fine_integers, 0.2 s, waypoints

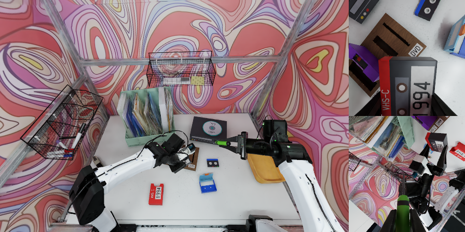R 260 -174 325, 37 86 -35, -80 10 -59, 15. L 280 3 135, 31 -34 -89, -88 -44 -14, 59. Camera -89 3 843, 70 3 -71, 1 -100 -3
26049,-17377,32527,-15557,11700,3234,1538,28038,320,13517,24743,-15827,6947,5871

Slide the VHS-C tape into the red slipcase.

26611,-17408,32722,-15660,11413,2653,0,33059,1092,22771,24766,-12869,10978,1821
